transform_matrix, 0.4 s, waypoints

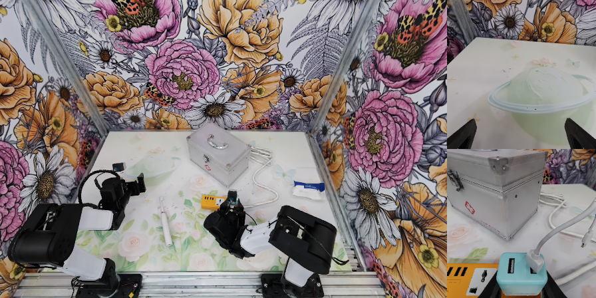R 276 -113 82, 95 -12 -30, -12 -99 2, 41. L 384 318 89, 93 9 -36, 11 -99 3, 94. Camera -130 -69 868, 65 -1 -76, 0 -100 1
right matrix: 0.302 -0.123 0.945 0.276 -0.016 -0.992 -0.124 -0.113 0.953 0.023 -0.301 0.082; gripper: 0.041
left matrix: 0.358 0.112 0.927 0.384 0.064 -0.993 0.095 0.318 0.931 0.026 -0.363 0.089; gripper: 0.094

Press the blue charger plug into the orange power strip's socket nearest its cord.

right matrix: 0.301 -0.122 0.946 0.272 -0.022 -0.992 -0.121 -0.109 0.953 0.016 -0.301 0.083; gripper: 0.029
